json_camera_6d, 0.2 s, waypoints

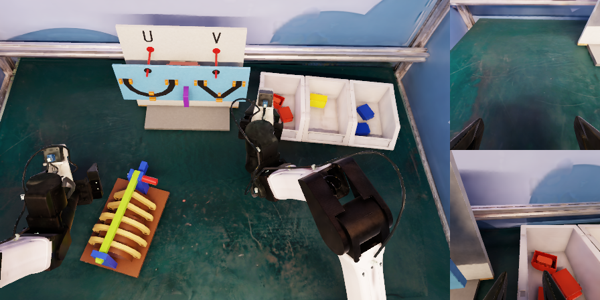R 94 -110 938, 11 -77 62, 99 11 -3, 36. L -356 48 865, -14 -55 83, 99 -9 11, 97. Camera 859, 3 -48 -88
{"right": {"position": [0.094, -0.110, 0.938], "rotation": [0.044, -0.623, -0.781, 0.993, 0.110, -0.032], "gripper": 0.036}, "left": {"position": [-0.356, 0.048, 0.865], "rotation": [-0.015, -0.832, -0.555, 0.990, -0.089, 0.107], "gripper": 0.097}}

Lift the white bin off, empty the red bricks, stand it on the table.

{"right": {"position": [0.096, -0.113, 0.946], "rotation": [0.045, -0.623, -0.781, 0.995, 0.099, -0.022], "gripper": 0.035}, "left": {"position": [-0.356, 0.048, 0.865], "rotation": [-0.015, -0.832, -0.555, 0.990, -0.089, 0.107], "gripper": 0.097}}
